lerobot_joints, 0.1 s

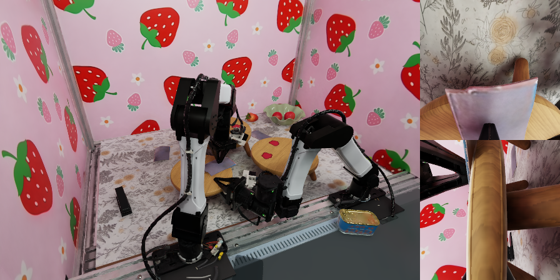R joints 88 134 54 82 57 88, 158 159 85, 86 50 2, 2 1 -100, 19. L joints -38 102 83 -76 -1 39, 240 119 114, -7 6 -100, -97 -22 5, 0. Camera -410 397 612, 81 -30 -51, -35 -94 -1
{"right_j1.pos": 87.9, "right_j2.pos": 134.4, "right_j3.pos": 54.3, "right_j4.pos": 82.3, "right_j5.pos": 57.3, "right_j6.pos": 87.9, "right_grip.pos": 20, "left_j1.pos": -38.4, "left_j2.pos": 102.4, "left_j3.pos": 82.9, "left_j4.pos": -75.9, "left_j5.pos": -0.8, "left_j6.pos": 39.4, "left_grip.pos": 0}

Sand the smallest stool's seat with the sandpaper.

{"right_j1.pos": 87.6, "right_j2.pos": 134.2, "right_j3.pos": 53.4, "right_j4.pos": 81.5, "right_j5.pos": 55.6, "right_j6.pos": 89.2, "right_grip.pos": 0, "left_j1.pos": -36.6, "left_j2.pos": 100.2, "left_j3.pos": 79.8, "left_j4.pos": -74.8, "left_j5.pos": -0.1, "left_j6.pos": 40.7, "left_grip.pos": 0}
